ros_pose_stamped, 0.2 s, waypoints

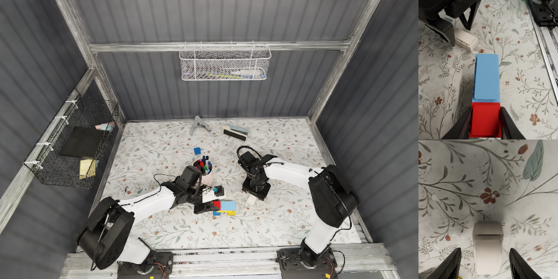R 250 -138 32, 0 -1 -100, -54 -84 0, 56. L 189 33 79, -4 -75 -66, -100 3 2, 31. Camera -128 60 889, 63 -1 -77, -3 -100 -1
right_pose: {position: {x: 0.2500, y: -0.1376, z: 0.0323}, orientation: {x: 0.960, y: -0.280, z: 0.001, w: 0.003}}
right_gripper: {position: 0.0558}
left_pose: {position: {x: 0.1892, y: 0.0331, z: 0.0792}, orientation: {x: 0.637, y: -0.653, z: 0.279, w: 0.300}}
left_gripper: {position: 0.0310}

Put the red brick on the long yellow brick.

right_pose: {position: {x: 0.2460, y: -0.1376, z: 0.0198}, orientation: {x: 0.959, y: -0.284, z: -0.005, w: 0.006}}
right_gripper: {position: 0.0551}
left_pose: {position: {x: 0.1891, y: 0.0341, z: 0.0772}, orientation: {x: 0.638, y: -0.653, z: 0.278, w: 0.300}}
left_gripper: {position: 0.0182}
